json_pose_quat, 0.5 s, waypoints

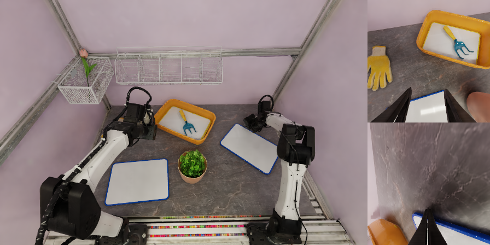R 564 -344 13, 47 19 -86, -72 -48 -50, 0. L 400 219 191, 59 -13 -80, -21 -98 0, 58. Camera -45 56 793, 63 -1 -77, -1 -100 0
{"right": {"position": [0.564, -0.344, 0.013], "rotation": [0.205, -0.845, 0.464, -0.168], "gripper": 0.000}, "left": {"position": [0.400, 0.219, 0.191], "rotation": [0.034, 0.943, -0.098, 0.315], "gripper": 0.058}}

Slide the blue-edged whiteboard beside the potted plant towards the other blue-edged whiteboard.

{"right": {"position": [0.524, -0.303, 0.009], "rotation": [0.182, -0.858, 0.462, -0.134]}}
